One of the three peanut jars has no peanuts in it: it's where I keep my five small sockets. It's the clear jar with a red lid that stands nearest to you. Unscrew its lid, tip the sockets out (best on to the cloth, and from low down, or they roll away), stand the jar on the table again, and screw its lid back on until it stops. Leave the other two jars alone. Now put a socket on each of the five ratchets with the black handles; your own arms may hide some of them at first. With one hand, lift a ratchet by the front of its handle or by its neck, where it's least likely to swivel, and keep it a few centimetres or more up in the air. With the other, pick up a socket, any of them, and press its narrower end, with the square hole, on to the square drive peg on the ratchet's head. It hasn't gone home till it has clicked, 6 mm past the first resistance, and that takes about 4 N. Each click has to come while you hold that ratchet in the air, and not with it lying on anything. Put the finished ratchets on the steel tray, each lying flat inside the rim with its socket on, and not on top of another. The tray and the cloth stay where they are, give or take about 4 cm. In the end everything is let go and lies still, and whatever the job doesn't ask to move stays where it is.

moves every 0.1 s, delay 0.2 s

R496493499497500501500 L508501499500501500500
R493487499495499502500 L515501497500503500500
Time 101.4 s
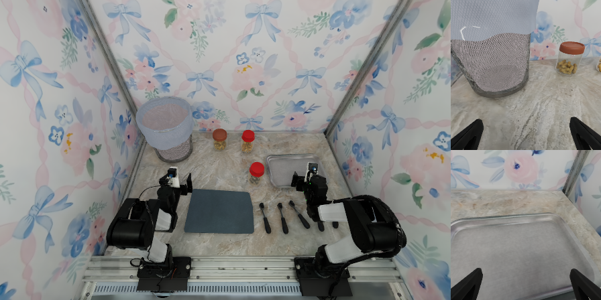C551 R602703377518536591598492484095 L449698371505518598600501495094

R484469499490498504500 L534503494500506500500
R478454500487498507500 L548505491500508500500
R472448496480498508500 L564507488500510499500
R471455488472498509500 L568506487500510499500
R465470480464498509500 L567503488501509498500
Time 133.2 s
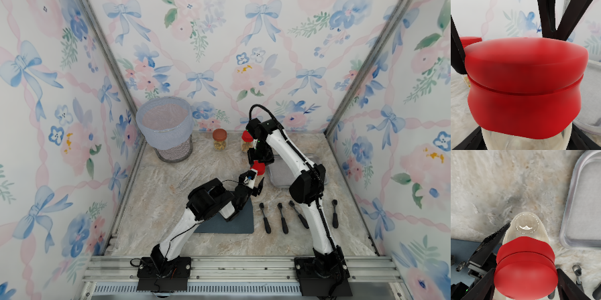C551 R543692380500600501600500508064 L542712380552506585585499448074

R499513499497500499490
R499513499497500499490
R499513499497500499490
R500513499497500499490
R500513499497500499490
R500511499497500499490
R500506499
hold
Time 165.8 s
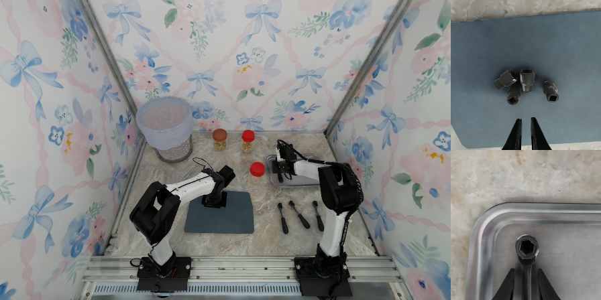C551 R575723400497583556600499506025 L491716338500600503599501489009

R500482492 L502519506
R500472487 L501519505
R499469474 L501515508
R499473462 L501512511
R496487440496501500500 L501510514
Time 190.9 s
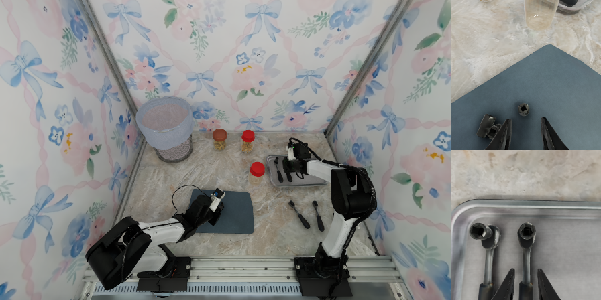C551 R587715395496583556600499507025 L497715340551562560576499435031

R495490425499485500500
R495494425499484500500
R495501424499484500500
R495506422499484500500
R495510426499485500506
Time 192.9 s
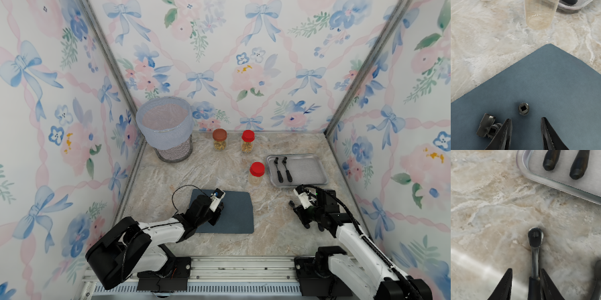C551 R585713336476583551591501541030 L497715339551562559576499435031

hold
R501504503 L501503502
R502508506500501500500 L502506504
R503513510500502500500 L503511507500499500496
R503513514 L505511509
R503511515503502500500 L506508510
R502507515505502500500 L507503510503499498500
R501504514506501500500 L507501510503499497500
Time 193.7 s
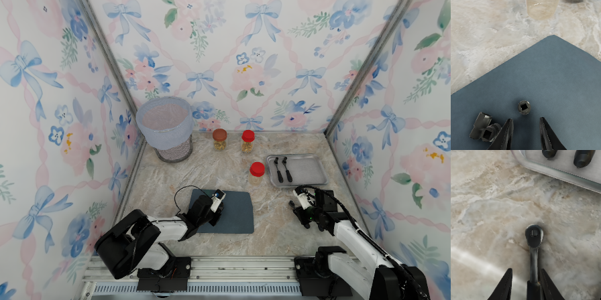C551 R586718336477585548592503540030 L497720340549565558576499435028

R501503512505501500500 L507501510503499497500
R501503510504501500500 L507501509503500497500
R501504508503501500500 L507501509503499498500
R501505507 L507501510503499498500
R501504506 L507499509503500498500
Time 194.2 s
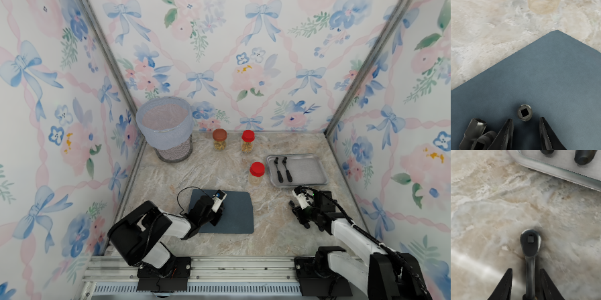C551 R586721338477584550592502539030 L498724341549565558577499436028

R501502506 L506500507
R501499506 L504500505
R501499505 L503500504
R500499504 L503500504
R500499504 L503500504
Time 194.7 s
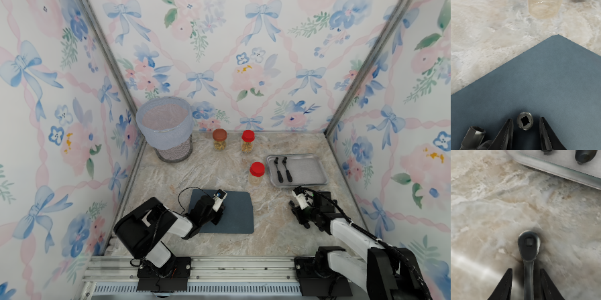C551 R586723339477583550592501539031 L499724343550563559577499436028

R500500503 L502500503
L501500502
hold
hold
hold
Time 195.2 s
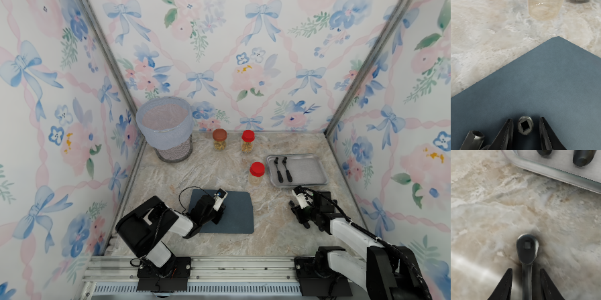C551 R586723340477583551592501539031 L499724344550562560577499436028

R500500499500500499469 L500500500500500500472
R500500499500500499469 L500500500500500500472
R501500499500501499488 L500500499500500500486
R501500499500501500491 L500500499500500500486
R501500499499501500491 L500500500500500500486
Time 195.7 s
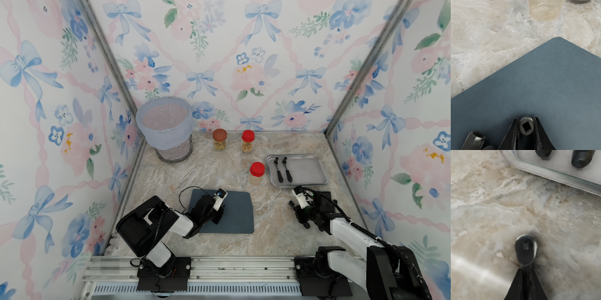C551 R586723340478583552592501539010 L499724344550562560577499436015

R501500499500501500491
hold
hold
hold
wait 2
L500498500
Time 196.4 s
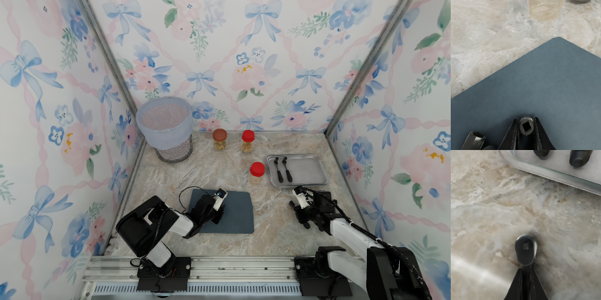C551 R587723340478582552593500538010 L499724344550562560577499436015

L500495500
L500491500498500502490
L500487500495500504490
L500486500490500508490
L499490499484500513490
L495499495478499518490
L490506489474499522490
L487511484471499524490
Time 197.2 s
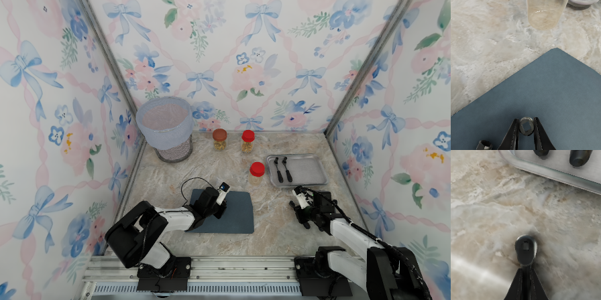C551 R587723340478583552593500538010 L502717347547569555577500436015

L484515481468499527490
L483515479467499528490
L482511479467499528490
L481508478468499527490
L481506477469499526490
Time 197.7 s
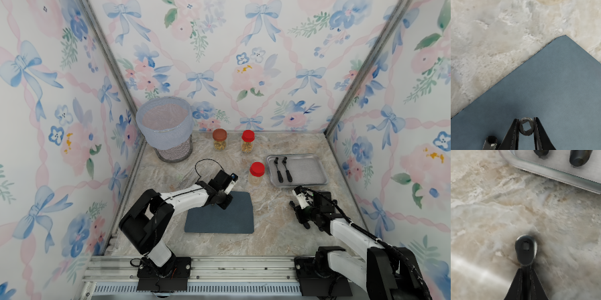C551 R587723340478583552593500538010 L503716349527591531576500435015

L480508475474499522490
L481508475478499518490
L482509477484499513490
L486509482489499509490
L490509486493499506490
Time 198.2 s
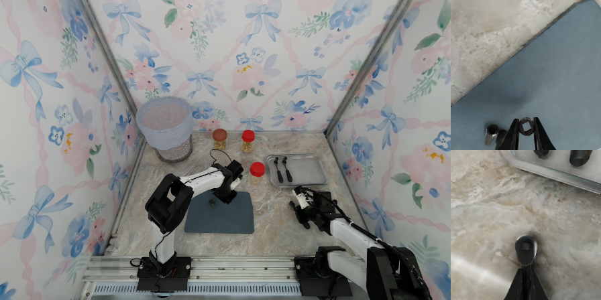C551 R587723340478583552593500538010 L502718347505600505576500435015

L492509489496498504490
L493509490496498504490
L493510490496499504490
L494509490496499503490
L494509490496499503490
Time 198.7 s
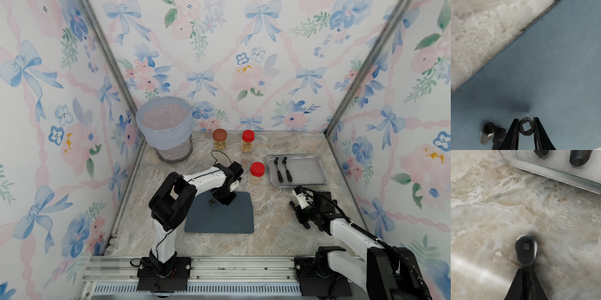C551 R587723340478583552593500538010 L500720345501600500577500436015

L494507490497499503490
L494506490497499503490
L493506490496499503514
L493505491496499503512
L494504492497499503510
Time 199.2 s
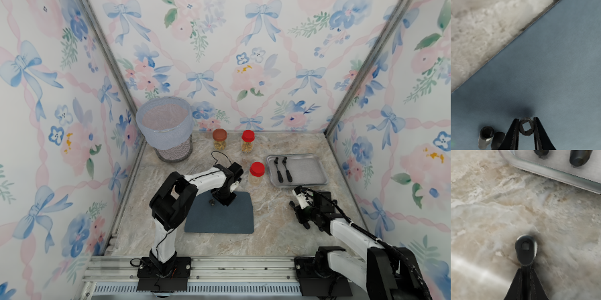C551 R587723340478583552593500538010 L500722345501600500577500436015

L495503492497499503500
L496502494498499502500
L497501497
L498500498
hold
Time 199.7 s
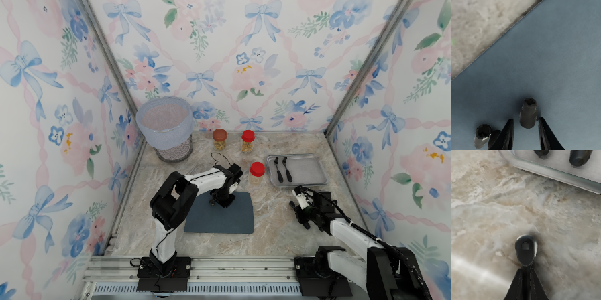C551 R587723340478583552593500538010 L499723344499600498578500437026

hold
hold
hold
hold
hold
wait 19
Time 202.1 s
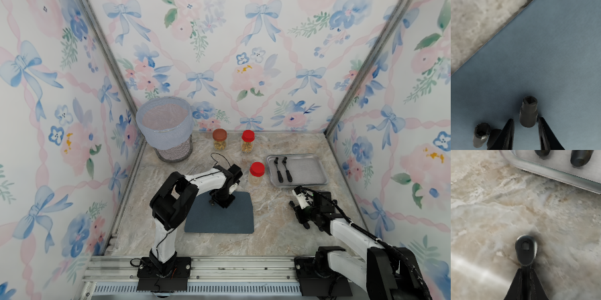C551 R587723340478583552592501538010 L498723343498600497578500437026

hold
L501499501
L502500502501501499500
L503500503504501497500
L504501504506501495500
L505501506507501494500
L508500509508501493500
L508501509508501494500
L507501508506501495500
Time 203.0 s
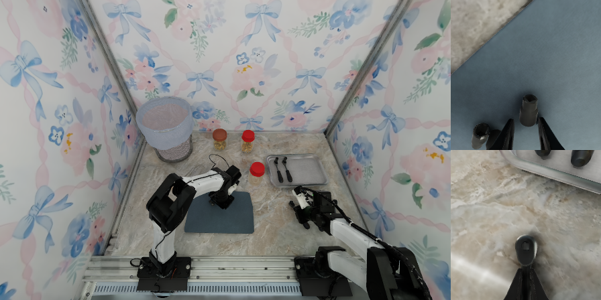C551 R586723340478582552592501538010 L498723343502600502578500437026

L505500506504501496500
L505500506503501497500
L504500504
L504500503
L502500502
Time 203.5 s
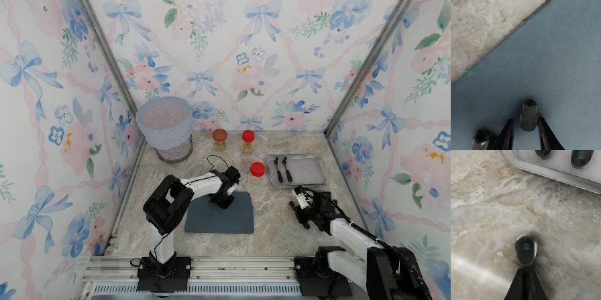C551 R587723340478582552592501538010 L499724344505600506578500437026

hold
hold
hold
L500500499499500500474
L500500499499500500474
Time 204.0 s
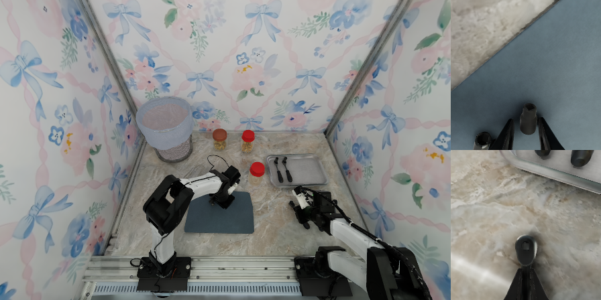C551 R587723340478583552592501538010 L500724345507599508577500436026

L500500499500500500485
L500500499500500501485
L500500499500500501485
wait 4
R499495500 L501495500
R500489500 L501490500
R497476501501499499491 L501477500499499498490
R494464502502498498491 L502464500498497497490
R479458505510494493491 L503454498492494492490
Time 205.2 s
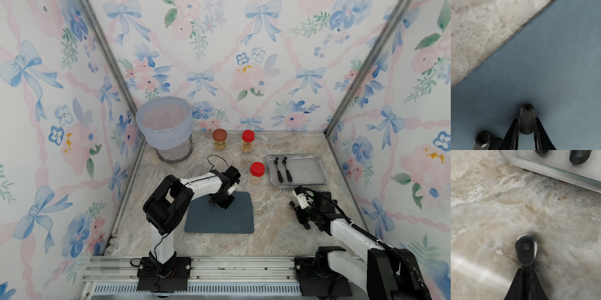C551 R587722339479583551593500537010 L499723345506600507577500436015

R467462504515491489491 L502452494486490489490
R453473500521488483491 L498456486478485485490
R449479504527489479491 L496459480472482482490
R447481509533490476491 L498459475469482480490
R449479515539492477491 L502457474469482479490
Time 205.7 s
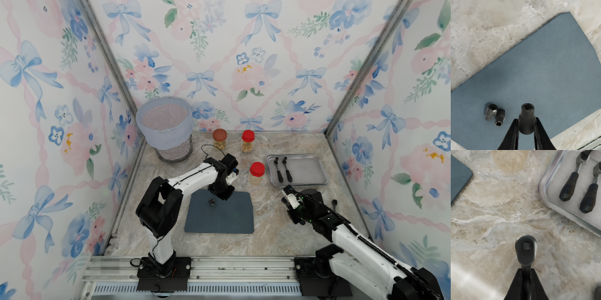C551 R572710339477576560582481554010 L501707345517599498581485444015

R448474520542493478491 L505455474469482478490
R445466522545491480491 L506453475469482478490
R441458523545490484491 L506453476470482478490
R437454521544490486491 L507453478470482478490
R439451520538492492491 L510462479475485481490
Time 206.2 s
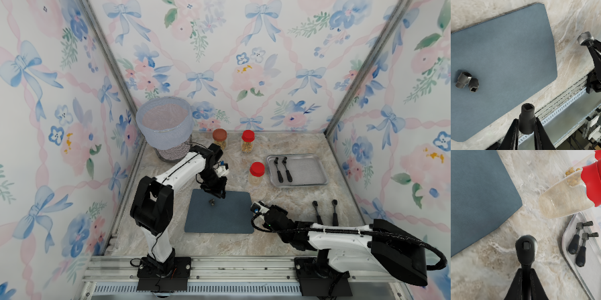C551 R548711337481557580548435558010 L500694339542587474583452473015

R441450517532493496491 L514470481479488483490
R456454514524497501491 L518485484486492488490
R469463510517499502491 L519497485489494492490
R484473506511501503491 L521507487492496495490
R492481504508502503491 L524511489495497495490
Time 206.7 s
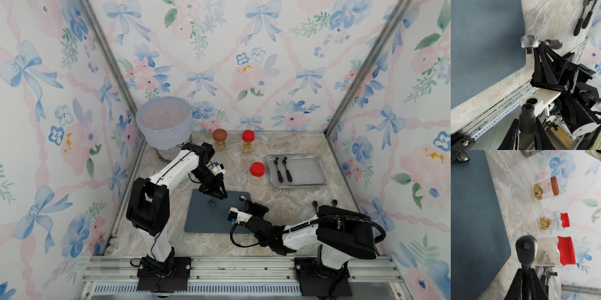C551 R527704342474530592527411537010 L502685334560571463576435498015

R495486503505502503491 L523511494497497495490
R495488502504502503491 L521509500499497495490
R496489502503502503491 L518506506499497495490
R495489502503501503491 L515505509499498496490
R496491502503501503491 L512506508497498497490
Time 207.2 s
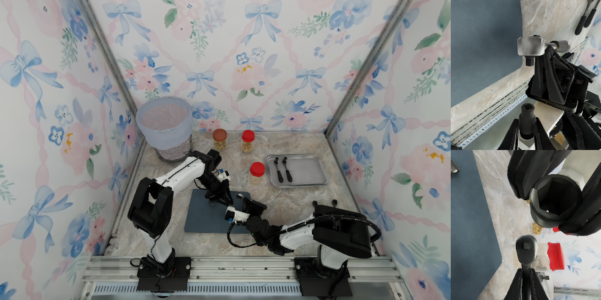C551 R525701342474525593527409532010 L509690330562569462575434502015

R497494501502501502491 L510506506496499497490
R499498501 L509504504496499497490
L508501503497499497490
L507499502497499497490
L507499502497499497490
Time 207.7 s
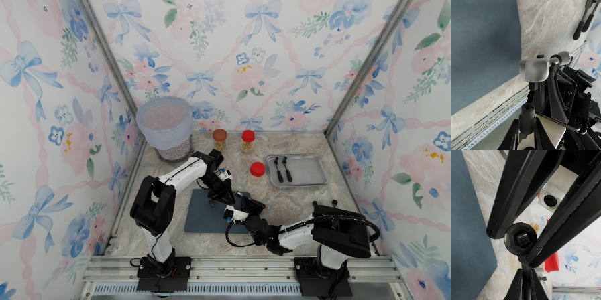C551 R523698343474522594529409529010 L511693332563569463574433502015

L506499501497499497490
L505499501497500498490
L504500501
L502499500
hold
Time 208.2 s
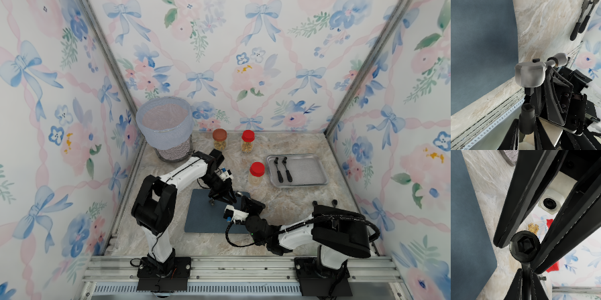C551 R523698343474522594529409529010 L512692333564567462573432503015

L499500498
L499500498
L499500499
hold
hold
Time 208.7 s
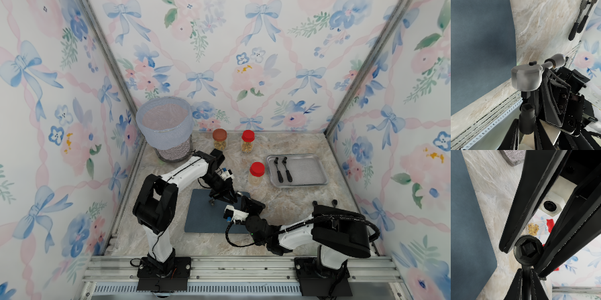C551 R523698343474522594529409529010 L513692333565566462572431504015

hold
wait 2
R500500499499499498491 L499501500501500502490
R500499500498498496491 L499501500502501504490
R500498500497496493491 L499501499503502507490
R499495500496495492491 L499502500504503510490
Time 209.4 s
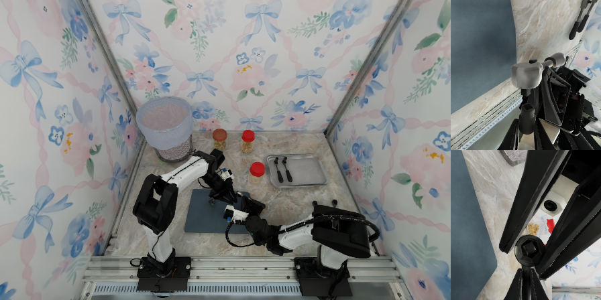C551 R524698343474522594528409529010 L513692333564566461573432504015

R499491501496495492491 L497504500504503513490
R500491501496495491491 L495506500503503514490
R501494501496495489491 L493507500503503515490
R501496500496495488491 L493507499503503515490
R501497500496495489491 L493507500503503514490
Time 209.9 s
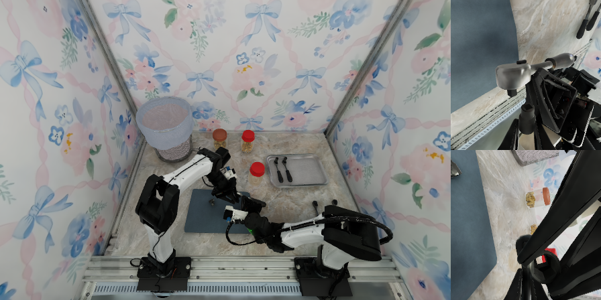C551 R523697343472529592518408535010 L514691332556573461579438498015

R501496500497496491491 L493507502502502512490
R502496500498497494491 L494508504501501509490
R501495500499498497491 L494508504501500507490
R501494501 L495507503501500505490
R500492501 L495505502501500504490
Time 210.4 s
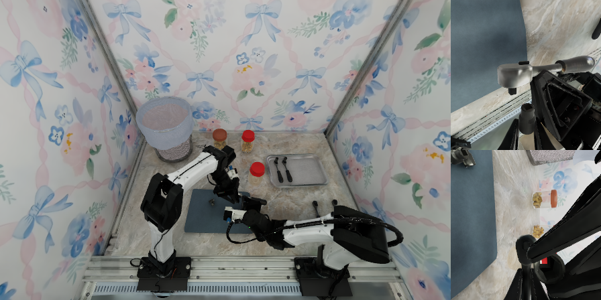C551 R523698343472536589505408539010 L514692333547580461585447494015

R500491501 L496504502501500503490
R499491501 L496504502501500503490
R499495501 L496504501501500503490
L497504501
L498503501
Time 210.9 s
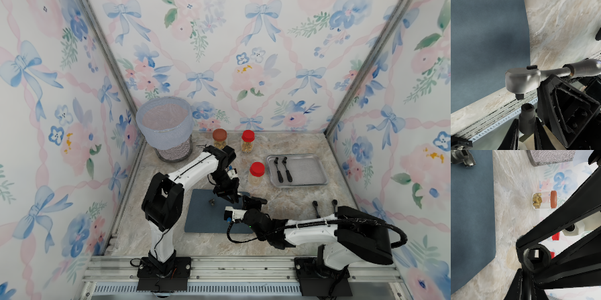C551 R523697343471536589505408539010 L514692333545581462586449493015

L499502500
hold
hold
hold
hold
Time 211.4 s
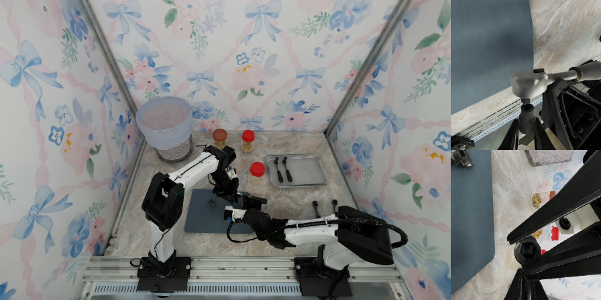C551 R523696343471536589505408539010 L513693334543582462587451493015

L500501500
L499502500
L500502502
L500503503
L501503504
L501502505
L501501507
L502500508
L503500509
L503500510
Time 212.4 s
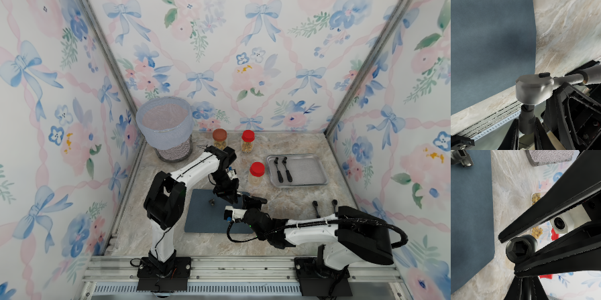C551 R523696343471536589505408539010 L513695334542582461587452494015

L504499513504500497490
L506499517507500496490
L508499522510500495490
L510499527512499494490
L509499525511499494490
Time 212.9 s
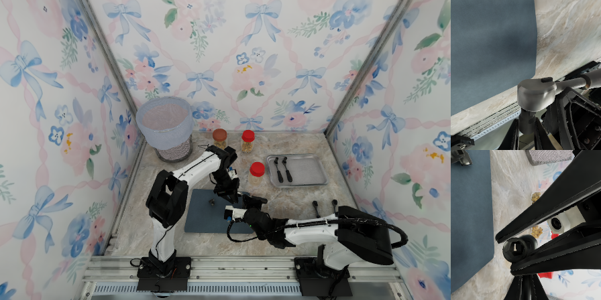C551 R524696343472536589505408539010 L514695334542582460588453495015

L510500528512499494490
R498501498 L510500530513499494490
R498501498 L511500532515499493490
R498501497 L511501533515499493490
R497502497 L511501535516499493490
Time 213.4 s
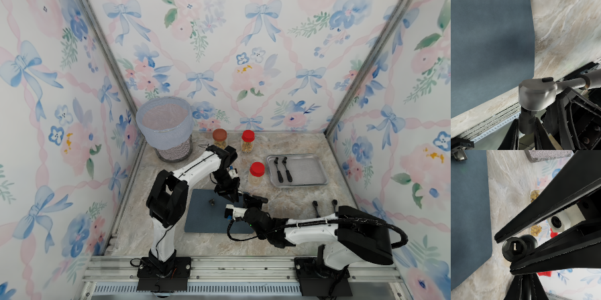C551 R525696344474536590506408538010 L514695335543582461587452494015

R497502497 L512501537517499493490
R497502497 L513501540518499492490
R497502497 L513501540518499492490
R496502497 L513501540518499492490
R496502496 L512501539518499492490
R496502496 L512501539518499493490
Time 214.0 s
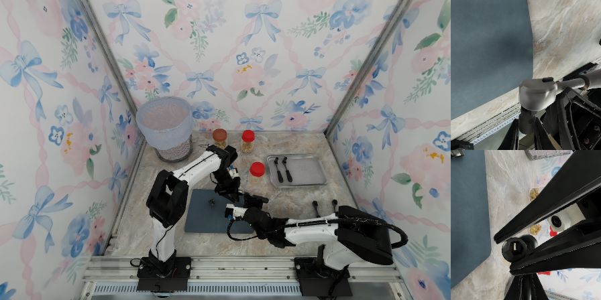C551 R525696345475535590506408538010 L515695336543581462587451494015

R495502496499497501491 L512501539518499493490
R495502496499497501491 L512501539518499493490
R495502496499497501491 L512501539518499493490
R495502496499497501491 L512501539518499493490
R495502496499497501491 L512501539518499493490
R495502496499497501491 L511501537517499493490
R495502496499497501491 L510501536517499493490
R495502496499497501491 L509500532516499494490
R495502496499497501491 L508499529515499494490
R495502496499497501491 L506498524513499495490
R495502496499497501491 L504498520512499495490
R495502496499497501491 L502497516511499496490
R495502496499497501491 L501496512510499496490
R496501497 L500494508509499496490
R497500498 L499492506508500497490
L499491504507500497490
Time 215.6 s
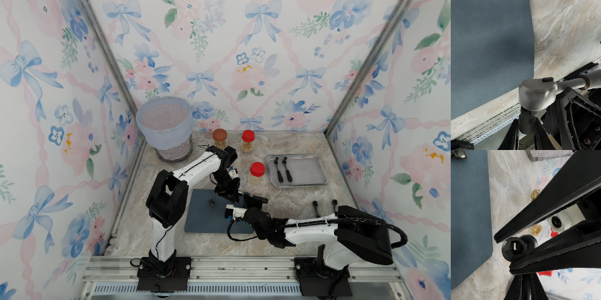C551 R525696344473536589505408539010 L514696335543582461587451494015

L499490501506500497490
R502500501 L498490498504500497490
R503500502 L497489495503500497490
R505500502 L497489493502500497490
R505501502 L497489492501500497490
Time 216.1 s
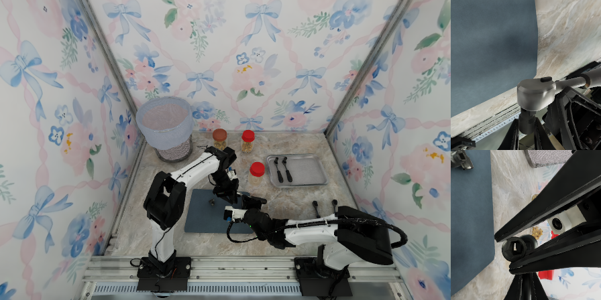C551 R523696343470536588506408539010 L513695334542582462588452493015

R507501503500503498491 L497490492
R507501504500503498491 L498490492500500498490
R507501503500503498491 L498491493
R506501503500503498491 L499491494
R505500502 L499491495
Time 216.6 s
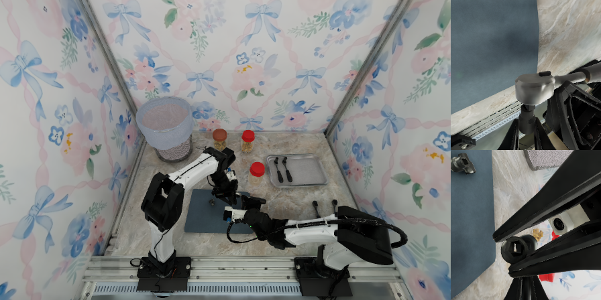C551 R522696342469536588506408540010 L512695332542582462588452493015

R504499502 L500491495
R502499501 L499491495
R501498501 L500492495
R500497501 L500494496
R499497501 L501498498
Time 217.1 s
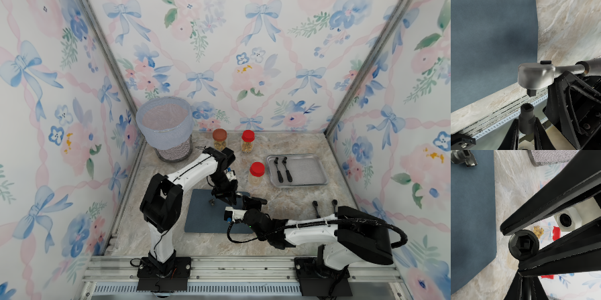C551 R524697343471537588504408540010 L511693332542582462587452493015

R499497501
R499497501
R499497501
R499497501
R498497501
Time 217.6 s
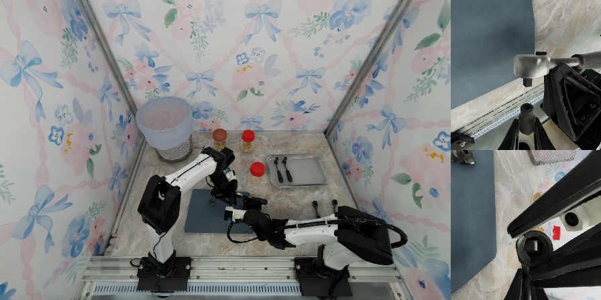C551 R524697343472537589504408540010 L512692331543582462587451493015

R498497500
R498497500
R498497500
R498497500
R498498500
R498498500
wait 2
L499499501
L498498502
L496494504
L494489507
L492485509
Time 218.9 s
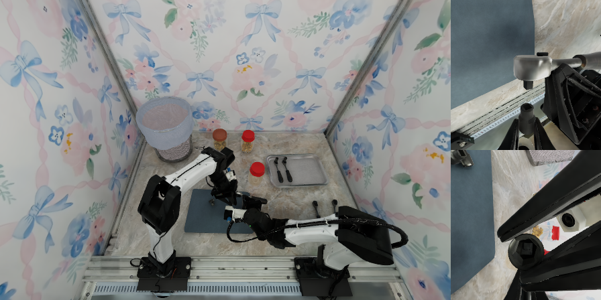C551 R523696343472537589505408539010 L512692331543582462587451493015

L491483512
L491488510
L492492508
L494497505
L495499505
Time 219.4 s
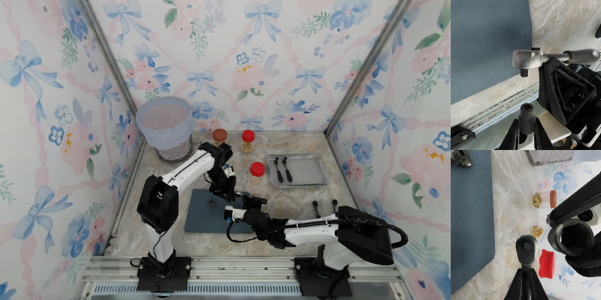C551 R523696343472537589505408539010 L510687332544582462587450494015

L496499505
L497499506
L498499507
L498499507
L498500506
